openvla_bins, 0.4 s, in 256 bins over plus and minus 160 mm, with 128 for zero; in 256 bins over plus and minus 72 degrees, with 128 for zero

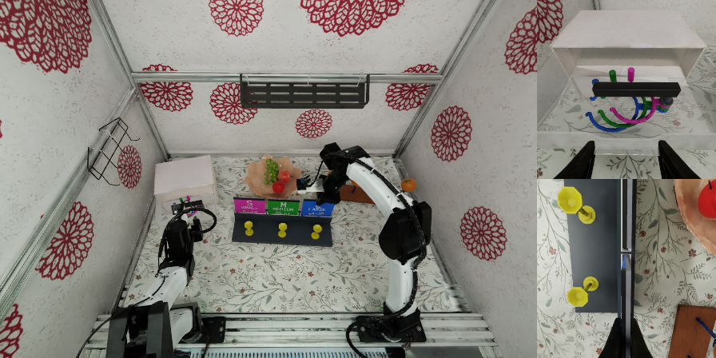R 184 81 891, -26 60 76, 5 -77 63, 6. L -292 152 880, -23 -40 89, 97 -19 16, 56. Camera 894, 0 -63 -78

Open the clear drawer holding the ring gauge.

128 128 128 128 128 128 0 128 128 128 128 128 128 142
